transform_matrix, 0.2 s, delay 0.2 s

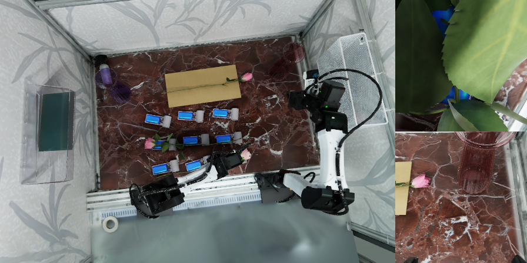R 360 -369 245, 66 1 -75, 1 -100 -1, 80. L 101 -22 27, 2 -9 -100, -95 -30 1, 22. Camera 108 72 1103, 16 -2 -99, -11 -99 0
right matrix: 0.754 0.006 0.657 0.360 0.000 -1.000 0.009 -0.369 0.657 -0.007 -0.754 0.245; gripper: 0.080
left matrix: 0.300 -0.954 0.023 0.101 -0.949 -0.300 -0.091 -0.022 0.094 0.005 -0.996 0.027; gripper: 0.022

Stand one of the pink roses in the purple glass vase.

right matrix: 0.755 0.007 0.656 0.360 0.000 -1.000 0.010 -0.369 0.656 -0.007 -0.755 0.245; gripper: 0.079
left matrix: 0.299 -0.954 0.023 0.101 -0.949 -0.300 -0.093 -0.021 0.095 0.006 -0.995 0.027; gripper: 0.016
